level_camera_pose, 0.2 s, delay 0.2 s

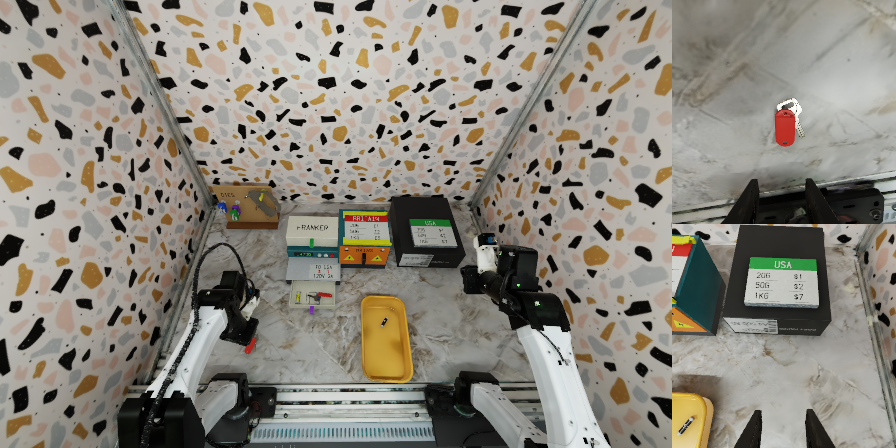R 370 652 372, 0 70 71, 100 -1 1, 30. L -248 821 249, 0 100 1, 97 1 -23, 32. Camera 905, 1 78 63, 100 -2 0
R593663343500570571600499501030 L438705312500600501597501477032

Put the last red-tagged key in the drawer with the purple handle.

L438709312499600500597501477032
